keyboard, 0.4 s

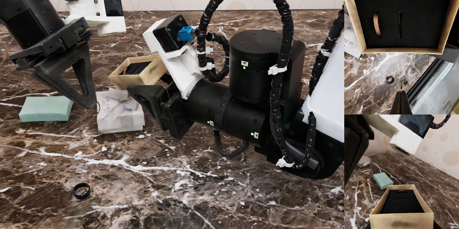R -39 288 412, -78 11 61, 58 -20 79, 46. L -112 271 353, 44 88 -18, 68 -46 -57, 1. Camera 397, 0 65 76, 100 1 0

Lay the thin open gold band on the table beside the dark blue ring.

R> x2 L> a32 f73 s17 k3 l4 x1
